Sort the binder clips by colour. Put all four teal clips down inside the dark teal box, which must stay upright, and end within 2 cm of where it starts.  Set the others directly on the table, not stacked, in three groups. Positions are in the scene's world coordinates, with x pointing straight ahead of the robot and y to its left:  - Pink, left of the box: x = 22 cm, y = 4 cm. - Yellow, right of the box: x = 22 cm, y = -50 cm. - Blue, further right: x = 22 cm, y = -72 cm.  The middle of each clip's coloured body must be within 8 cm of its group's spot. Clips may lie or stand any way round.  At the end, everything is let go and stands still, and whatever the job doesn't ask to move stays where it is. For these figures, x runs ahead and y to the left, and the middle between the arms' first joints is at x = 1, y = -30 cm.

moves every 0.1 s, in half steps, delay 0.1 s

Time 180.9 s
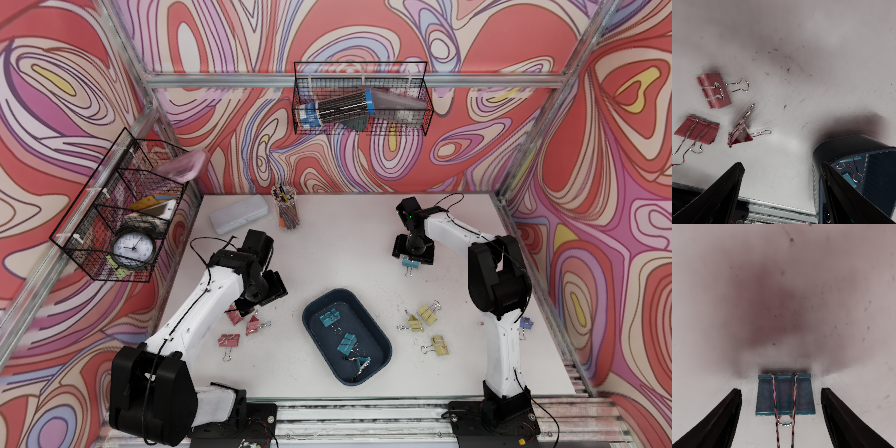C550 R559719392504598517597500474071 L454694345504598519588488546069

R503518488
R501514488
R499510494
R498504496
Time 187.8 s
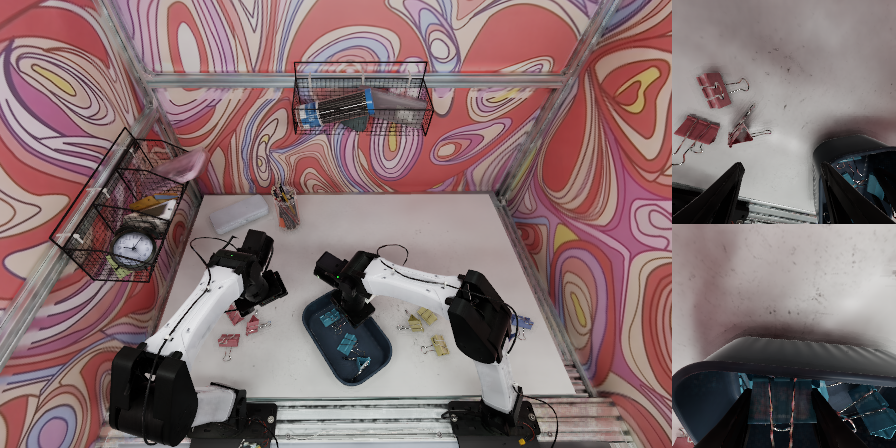C550 R510711340496600504563505423049 L454694345504598519588488546069

R508544483490498491490
R509542481490498491490
R511542480489498490490
R511540480489498490490
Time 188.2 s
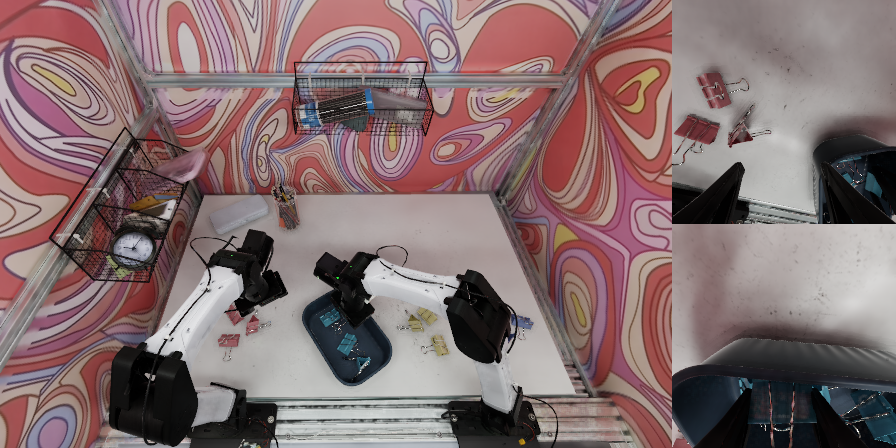C550 R509712340496600504563505423049 L454694345504598519588488546069

R512536482490498491490
R510522487493500494490
R504506494
hold
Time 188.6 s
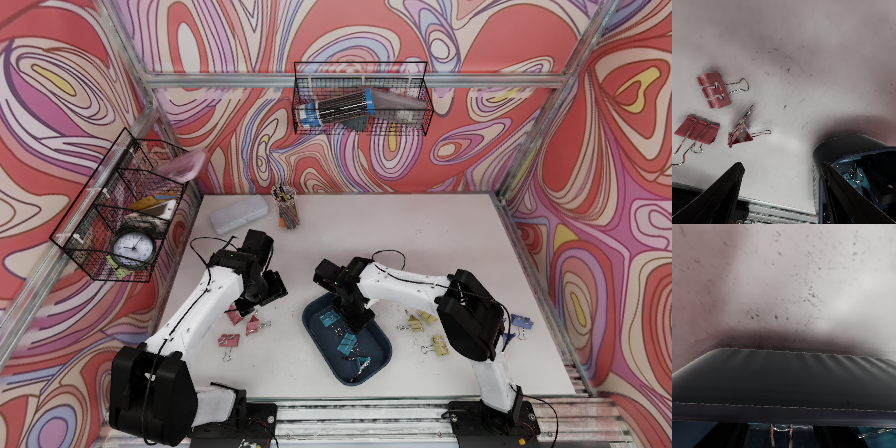C550 R511717337500600499564499423049 L454694345504598519588488546069

hold
hold
R500498500500500500516
R501498502500500500516
R501496502500500500513
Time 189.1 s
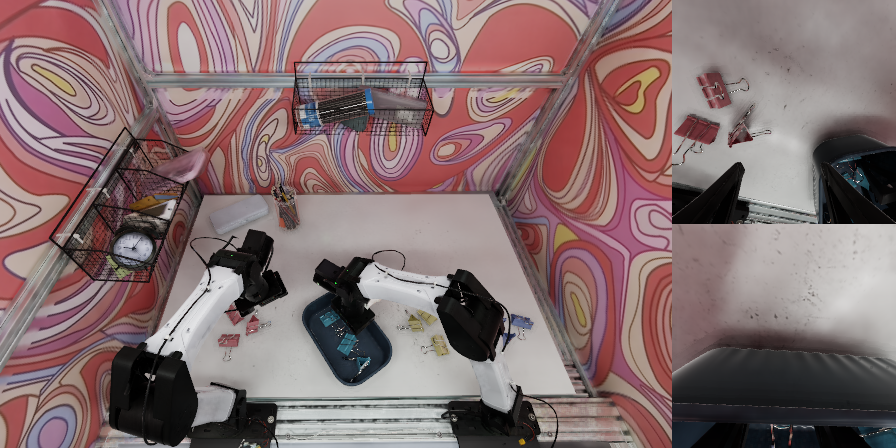C550 R511717337500600499564499423063 L454694345504598519588488546069

hold
R501482502
R501466502
R499440503
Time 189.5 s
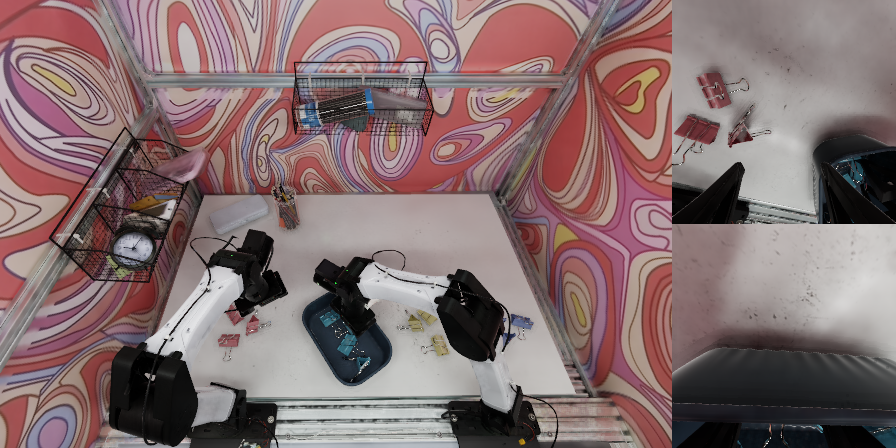C550 R511716337501600499564499423064 L454694345504598519588488546069

R499422503
R502414499
R505414498
R509420496
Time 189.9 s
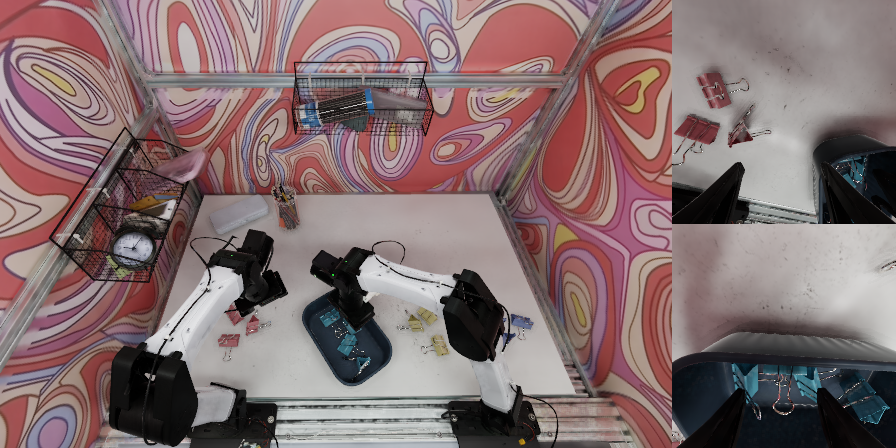C550 R509707338500600499564499423064 L454694345504598519588488546069

R511426495
R510438493
R511446495
R507458497
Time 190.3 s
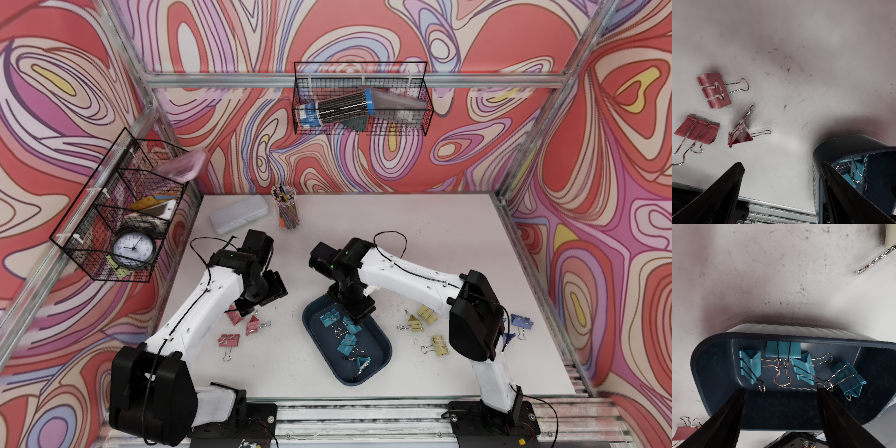C550 R510700338502600498564497423064 L454694345504598519588488546069

R505464498
R504470498
R503470501504500505500
R501470502505500507500
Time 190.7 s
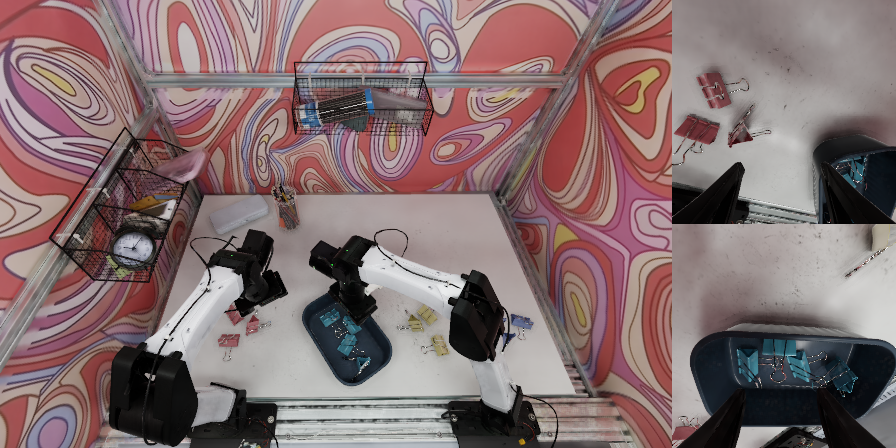C550 R511699337503600497563496423064 L454694345504598519588488546069

R499470503505500507500
R499474503505500507500
R499482503
R501494502
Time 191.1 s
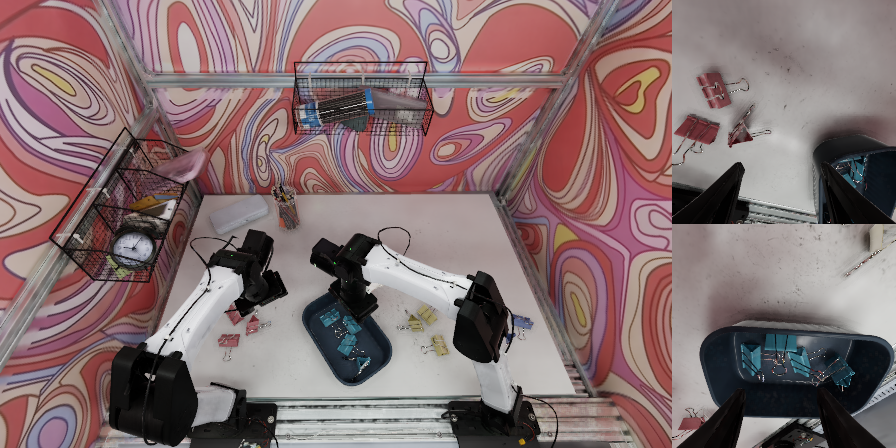C550 R511695337500600499564500423064 L454694345504598519588488546069

hold
hold
hold
hold
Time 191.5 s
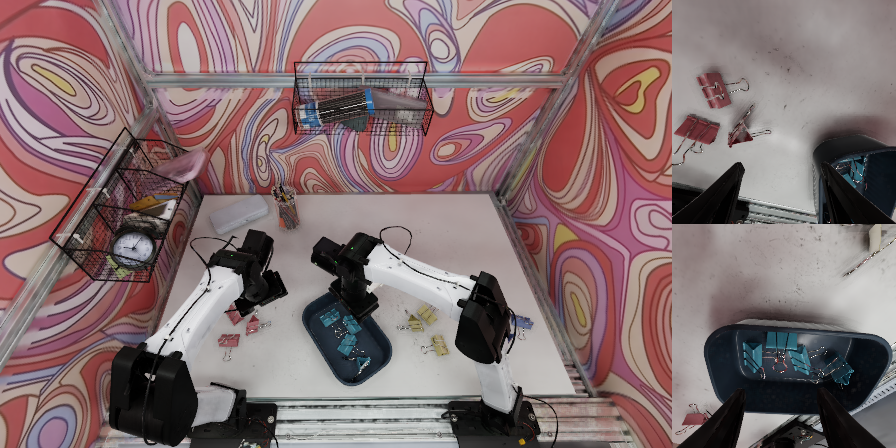C550 R511695337500600499564500423064 L454694345504598519588488546069

hold
hold
hold
hold
